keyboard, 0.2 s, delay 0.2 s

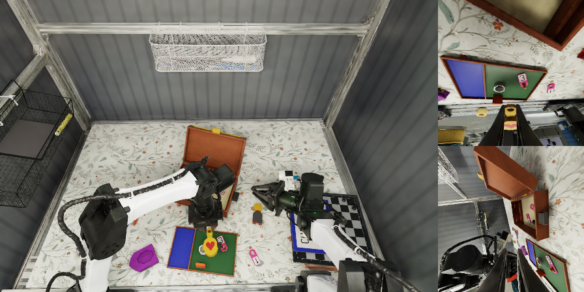R 118 731 411, -81 31 50, 22 95 -23, 20. L -35 791 308, 9 97 -23, 99 -7 10, 19. Camera 882, 0 77 63, 100 0 0

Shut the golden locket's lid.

R> a1 r1 L> d8 f7 s7 i1 e2 j1 x19
